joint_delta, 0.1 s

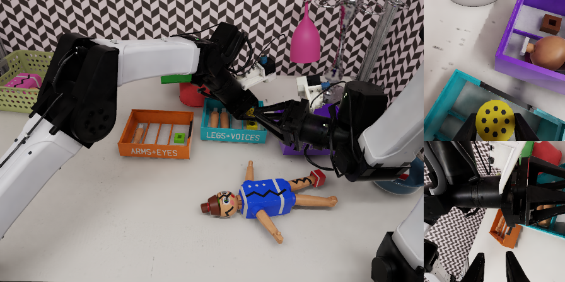R joints 2 95 21 65 -54 54, 335 -154 127, 54 83 -10, 36 -34 -87, 24. L joints -41 151 137 -38 19 22, 455 -159 52, 22 -63 -75, -94 -35 1, 37. Camera -157 -24 480, 76 -5 -65, -4 -100 3

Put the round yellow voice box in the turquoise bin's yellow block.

R500500500500500500501 L498500490509498499463
